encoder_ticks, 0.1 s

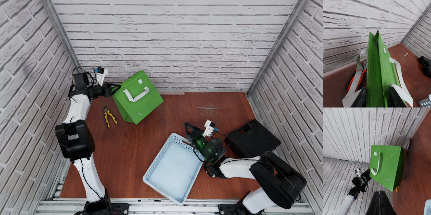R joints 38 90 25 68 6 82, 344 -64 197, 85 52 5, 12 -9 -99, 0. L joints 16 123 110 -25 62 10, 558 305 247, 59 -75 -29, -63 -66 41, 30. Camera -103 59 886, 63 0 -78, 1 -100 1
2481,3067,2334,2826,2114,2977,0,2226,3444,3304,1759,2750,2156,30

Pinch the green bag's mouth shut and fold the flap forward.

2481,3067,2334,2826,2114,2977,0,2218,3506,3341,1703,2795,2167,20
